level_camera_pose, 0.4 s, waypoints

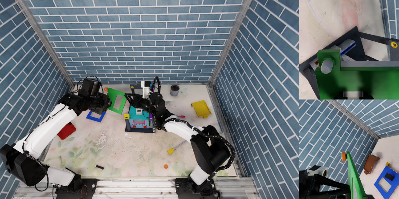R -120 583 496, -84 1 55, 34 78 52, 32. L -236 625 478, 23 78 58, 34 -62 71, 28. Camera 875, -1 78 63, 100 2 0
R470646374416501555534578552032 L441656370523578558534438571028

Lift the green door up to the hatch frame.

R469648373416502554535579551000 L447657366532579552539438568000
